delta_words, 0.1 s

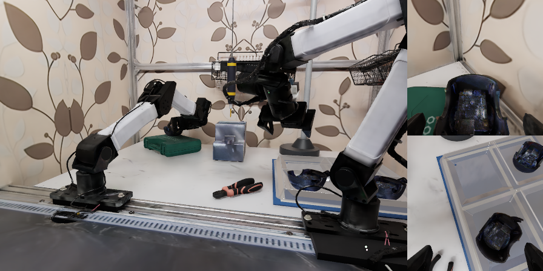R 240 115 683, 41 71 57, 82 -2 -57, 96. L -126 173 1219, -64 24 73, 75 -2 66, 96. Camera 287, 0 18 98, 100 0 0

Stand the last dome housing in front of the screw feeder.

R left 7 up 26 away 18 tipaway 8 ccw 14 tipright 3 close 3 L left 3 down 21 away 1 tipnear 2 tipleft 1 open 1
